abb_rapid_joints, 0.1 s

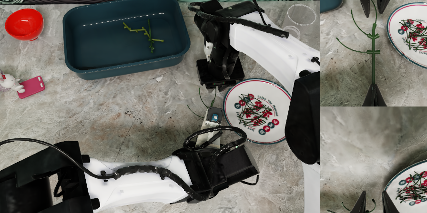R joints 23 127 105 -69 0 14, 389 -136 68, -1 -1 -100, 14 -99 1, 26. L joints -71 120 76 -18 -39 -48, 249 -104 49, 71 -14 -69, -21 -98 -2, 4. Camera 6 -7 716, 45 2 -89, 1 -100 -1
T_ROB_R: MoveAbsJ [22.5,127.1,105.5,-69.5,-0.3,14.5], vmax, fine, tool0;
T_ROB_R: g_MoveTo 25.7;
T_ROB_L: MoveAbsJ [-70.8,120.1,76.2,-18.0,-39.3,-48.0], vmax, fine, tool0;
T_ROB_L: g_MoveTo 3.6;

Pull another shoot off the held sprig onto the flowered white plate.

T_ROB_R: MoveAbsJ [22.5,127.0,105.4,-69.3,-0.3,14.3], vmax, fine, tool0;
T_ROB_R: g_MoveTo 26.2;
T_ROB_L: g_MoveTo 0.0;
